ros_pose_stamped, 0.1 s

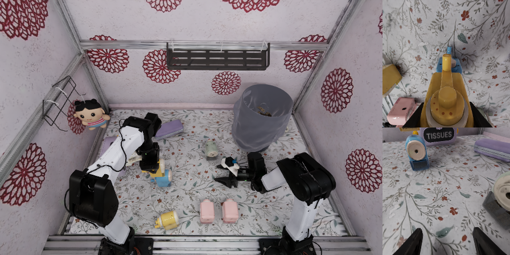R 300 -66 38, 24 90 -36, 97 -26 -1, 64. L 271 214 159, -2 -7 -100, 100 8 -2, 47. Camera -131 59 879, 65 0 -76, 0 -100 0
right_pose: {position: {x: 0.3004, y: -0.0661, z: 0.0382}, orientation: {x: -0.656, y: -0.498, z: -0.447, w: 0.350}}
right_gripper: {position: 0.0644}
left_pose: {position: {x: 0.2713, y: 0.2141, z: 0.1594}, orientation: {x: 0.677, y: 0.735, z: -0.033, w: 0.019}}
left_gripper: {position: 0.0468}

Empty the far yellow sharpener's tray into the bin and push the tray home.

right_pose: {position: {x: 0.3007, y: -0.0662, z: 0.0381}, orientation: {x: -0.655, y: -0.498, z: -0.447, w: 0.350}}
right_gripper: {position: 0.0640}
left_pose: {position: {x: 0.2840, y: 0.1797, z: 0.1690}, orientation: {x: 0.693, y: 0.719, z: -0.034, w: 0.031}}
left_gripper: {position: 0.0363}
